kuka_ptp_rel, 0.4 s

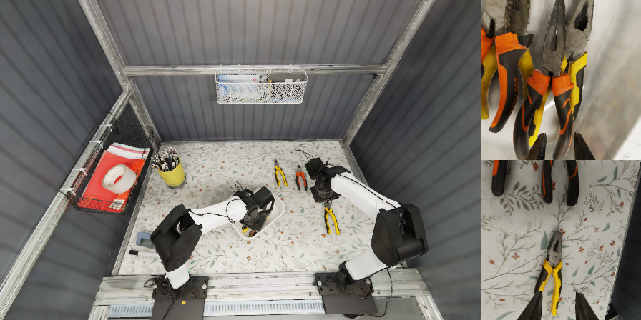R joints 14 93 67 -58 28 7, 310 -303 113, 19 -43 -88, 7 -89 45, 28. L joints -52 102 69 -46 1 -21, 216 18 63, 9 -17 -98, -52 -85 10, 23. Camera -89 76 884, 62 -1 -78, -2 -100 -1

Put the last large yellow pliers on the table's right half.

R: GRIP(28.9)
L: PTP_REL {A1 -0.05, A2 1.57, A3 -0.59, A4 1.58, A5 -0.10, A6 0.18}
L: GRIP(22.8)
